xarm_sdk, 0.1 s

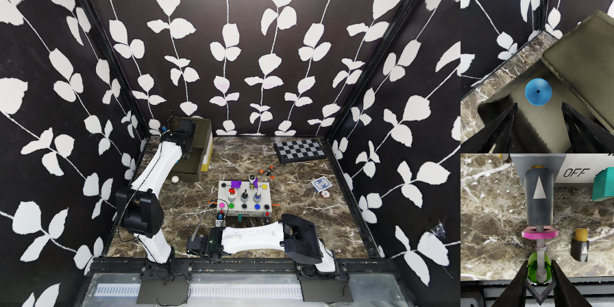R 93 96 41, 34 -2 -94, -3 -100 1, 33. L 415 309 232, 46 45 -77, 70 -72 0, 70. Camera -118 68 886, 63 -1 -77, 0 -100 1
right.set_servo_cartesian([92.8, 96.5, 41.2, 179.5, -19.6, -1.7])
right.set_gripper_position(306)
left.set_servo_cartesian([414.8, 308.7, 232.2, -179.7, -39.8, 44.0])
left.set_gripper_position(645)

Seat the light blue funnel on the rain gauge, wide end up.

right.set_servo_cartesian([101.9, 96.1, 43.0, 179.8, -19.7, -1.6])
right.set_gripper_position(208)
left.set_servo_cartesian([414.7, 308.7, 232.4, -179.6, -39.8, 44.0])
left.set_gripper_position(654)
